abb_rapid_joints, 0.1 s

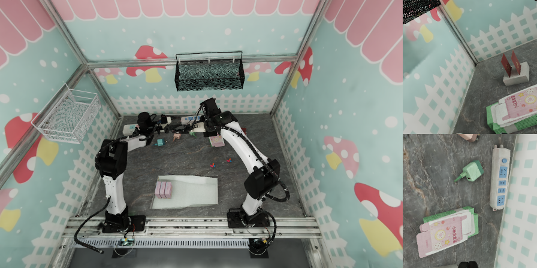R joints 27 96 101 -58 0 -74, 385 -106 261, 53 27 -80, 81 10 57, 0. L joints -14 123 78 47 64 30, 478 33 213, 22 -97 1, -83 -20 -53, 34. Camera -152 -93 922, 60 0 -80, -3 -100 -2
T_ROB_R: MoveAbsJ [27.2,96.1,100.5,-57.6,0.1,-73.8], vmax, fine, tool0;
T_ROB_R: g_MoveTo 0.0;
T_ROB_L: MoveAbsJ [-14.4,122.8,78.3,46.5,63.5,30.1], vmax, fine, tool0;
T_ROB_L: g_MoveTo 34.4;

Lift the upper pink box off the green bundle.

T_ROB_R: MoveAbsJ [27.1,97.2,100.8,-59.5,-0.2,-78.7], vmax, fine, tool0;
T_ROB_R: g_MoveTo 0.4;
T_ROB_L: g_MoveTo 33.9;
